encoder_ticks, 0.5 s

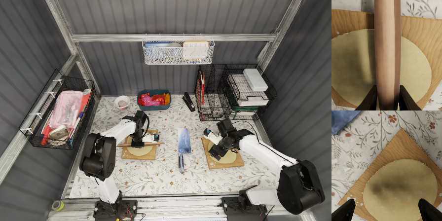R joints 17 77 48 -44 0 -29, 262 -220 79, 26 9 -96, 70 -70 13, 88. L joints -18 102 68 -52 -3 72, 316 212 45, 7 0 -100, -100 -2 -7, 28. Camera -117 65 882, 63 -1 -77, -2 -100 -1
2240,2930,2599,1548,2049,1721,88,1846,3209,2823,1460,2015,2870,28

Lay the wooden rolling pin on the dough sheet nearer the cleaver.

2240,2930,2599,1548,2049,1721,88,1835,3128,2779,1470,2000,2866,16
